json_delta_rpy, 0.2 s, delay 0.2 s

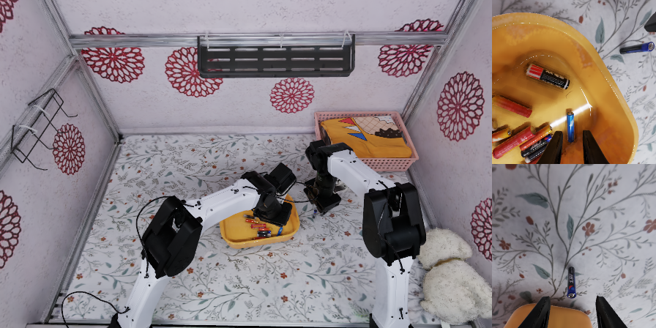R 379 -199 66, -3 -1 -100, -89 -45 3, 43. L 334 -75 60, 11 -32 -94, -42 -88 24, 20. Camera -105 1 882, 63 3 -78, 2 -100 -3

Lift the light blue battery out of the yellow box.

{"right": {"position": {"x": 0.0, "y": 0.4, "z": 1.4}, "rotation": {"roll": -0.2, "pitch": -0.1, "yaw": 0.0}, "grip": 0.50}, "left": {"position": {"x": -0.4, "y": -0.4, "z": -0.5}}}
